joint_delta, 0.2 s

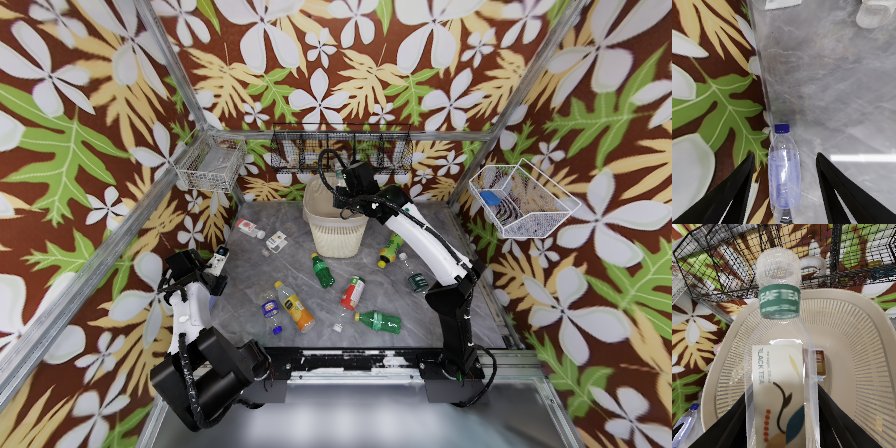R joints 41 122 139 -54 14 32, 451 37 323, 74 31 -59, 16 -94 -29, 55. L joints 40 71 47 -32 5 55, 250 496 117, 47 29 -83, -18 -89 -42, 65. Camera -48 64 797, 63 0 -78, 0 -100 0

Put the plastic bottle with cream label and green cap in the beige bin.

R505513503535506492459 L511502481514505509499
